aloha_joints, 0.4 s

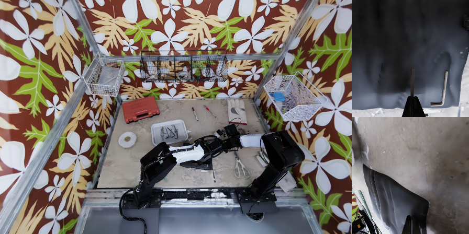R joints 14 100 41 -9 -40 32, 278 -120 17, 11 67 -73, -13 -72 -68, 0. L joints -64 111 76 -45 -9 -55, 196 -31 44, 21 -6 -98, -16 -99 3, 3. Camera -118 114 892, 61 -1 -79, -5 -100 -2
[-1.115, 1.941, 1.320, -0.788, -0.163, -0.958, 0.03, 0.252, 1.745, 0.716, -0.161, -0.692, 0.559, 0.00]

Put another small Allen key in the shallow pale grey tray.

[-0.851, 1.904, 1.392, -0.815, -0.150, -0.748, 0.00, 0.255, 1.773, 0.709, -0.163, -0.646, 0.554, 0.00]
